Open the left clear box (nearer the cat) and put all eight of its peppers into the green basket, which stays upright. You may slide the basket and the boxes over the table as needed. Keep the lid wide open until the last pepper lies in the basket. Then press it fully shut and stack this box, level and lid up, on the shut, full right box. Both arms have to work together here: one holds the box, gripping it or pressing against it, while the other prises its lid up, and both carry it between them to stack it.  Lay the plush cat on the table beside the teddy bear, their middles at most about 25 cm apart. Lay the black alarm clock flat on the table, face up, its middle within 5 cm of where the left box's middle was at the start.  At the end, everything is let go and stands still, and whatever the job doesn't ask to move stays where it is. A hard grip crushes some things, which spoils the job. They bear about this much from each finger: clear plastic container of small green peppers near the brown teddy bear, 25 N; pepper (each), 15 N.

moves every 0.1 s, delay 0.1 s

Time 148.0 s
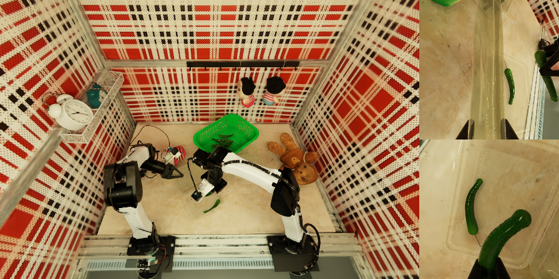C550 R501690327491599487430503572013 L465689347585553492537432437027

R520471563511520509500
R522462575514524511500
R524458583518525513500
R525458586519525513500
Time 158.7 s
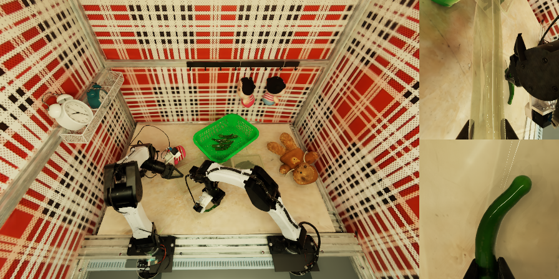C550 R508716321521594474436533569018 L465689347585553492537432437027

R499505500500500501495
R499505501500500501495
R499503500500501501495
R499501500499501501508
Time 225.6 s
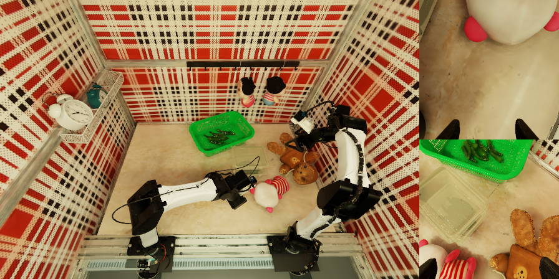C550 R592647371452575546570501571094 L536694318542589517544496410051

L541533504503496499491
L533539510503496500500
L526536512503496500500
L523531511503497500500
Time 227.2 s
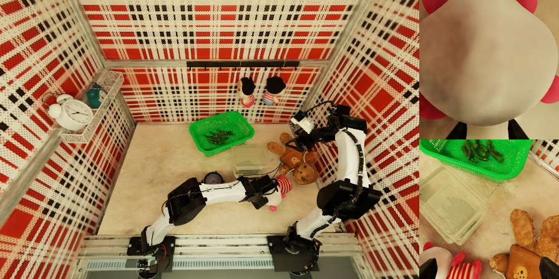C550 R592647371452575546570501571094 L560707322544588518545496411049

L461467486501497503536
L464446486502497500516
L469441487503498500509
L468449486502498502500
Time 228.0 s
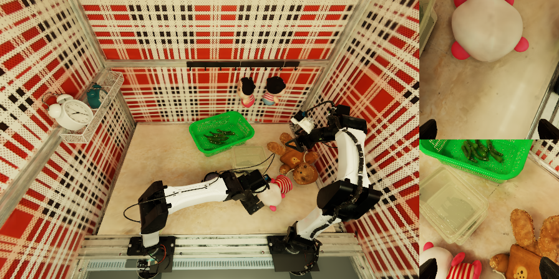C550 R592647371452575546570501571094 L544683315545588518545495411094

L496499499502498502500
L497499500502498501500
L497499500502498501500
L498499500503498501500
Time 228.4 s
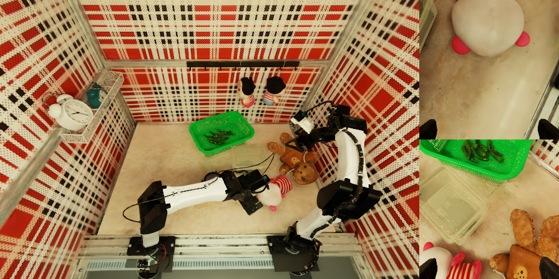C550 R592647371452575546570501571094 L543683315543589517545496411094

L499499500
hold
hold
hold
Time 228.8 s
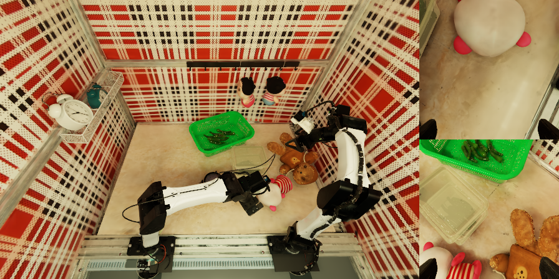C550 R592647371452575546570501571094 L543682315542588520546498411094

hold
hold
hold
hold
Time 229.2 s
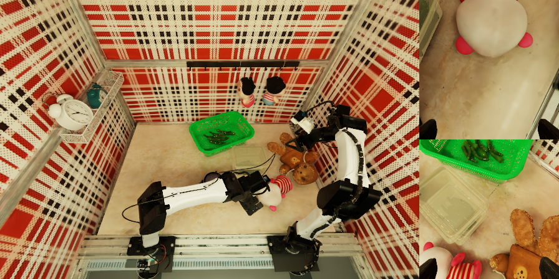C550 R592647371452575546570501571094 L543682315542588521547499412094

hold
hold
hold
hold
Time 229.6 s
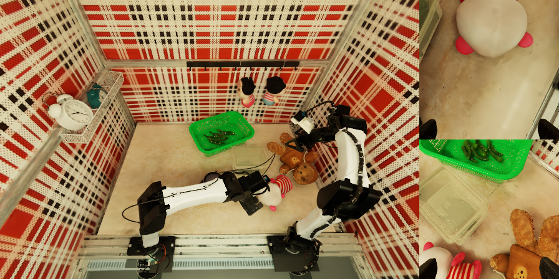C550 R592647371452575546570501571094 L543682315542588521547499412094

hold
hold
hold
hold
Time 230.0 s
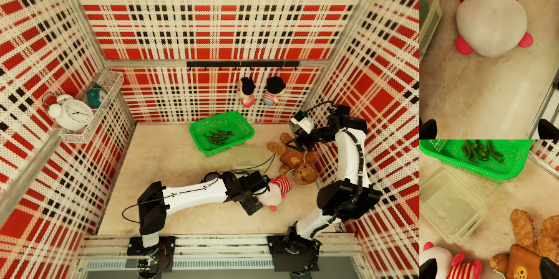C550 R592647371452575546570501571094 L543682315542588521547499412094

hold
hold
hold
hold
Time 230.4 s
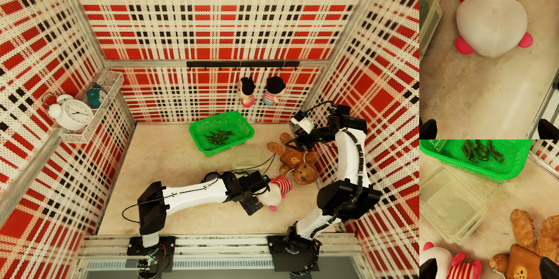C550 R592647371452575546570501571094 L543682315542588521547499412094

done
